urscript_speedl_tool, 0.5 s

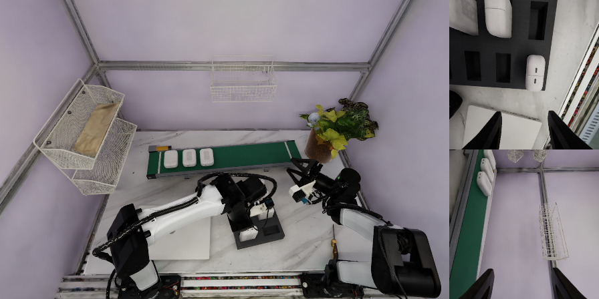R 255 658 467, -79 1 62, 0 -100 2, 61. L 65 732 290, 20 98 8, 28 2 -96, 47. Camera 887, 1 77 64, 100 -1 0

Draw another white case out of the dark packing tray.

speedl(in_tool([0.000, 0.000, 0.000, 0.00, 0.00, 0.00]), a=5) # right
rq_move(91) # right
speedl(in_tool([-0.006, 0.002, 0.022, -0.01, -0.03, 0.01]), a=5) # left
rq_move(125) # left
